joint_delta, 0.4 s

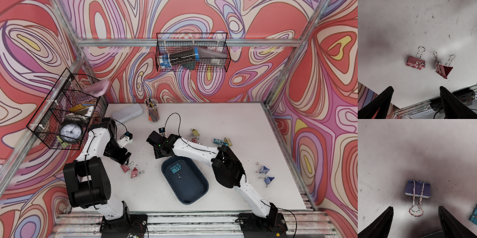R joints 58 140 119 -49 18 39, 342 133 46, 46 10 -88, 25 -97 2, 76. L joints 12 91 69 -69 2 41, 261 354 102, -3 -4 -100, -47 -88 5, 78. Camera -124 63 884, 64 0 -77, -1 -100 0

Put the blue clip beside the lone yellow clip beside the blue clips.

R495506509507510502501
